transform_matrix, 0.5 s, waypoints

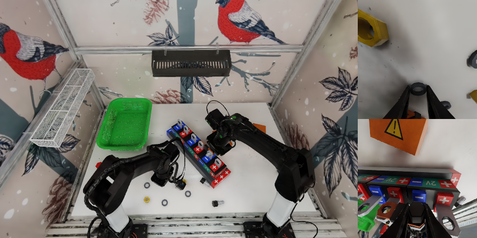R 312 -99 143, 12 12 -99, -80 -58 -17, 26. L 221 142 13, 1 0 -100, -85 53 -1, 29. Camera -111 72 887, 64 -1 -77, -2 -100 0
right matrix: 0.588 -0.800 0.120 0.312 -0.808 -0.577 0.120 -0.099 -0.026 -0.167 -0.986 0.143; gripper: 0.026
left matrix: -0.527 -0.850 0.006 0.221 -0.850 0.527 -0.003 0.142 -0.001 -0.007 -1.000 0.013; gripper: 0.029

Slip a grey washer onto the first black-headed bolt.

right matrix: 0.596 -0.796 0.108 0.310 -0.802 -0.583 0.130 -0.095 -0.041 -0.164 -0.986 0.141; gripper: 0.000
left matrix: -0.471 -0.874 0.119 0.223 -0.881 0.460 -0.108 0.125 0.040 -0.156 -0.987 0.053; gripper: 0.000
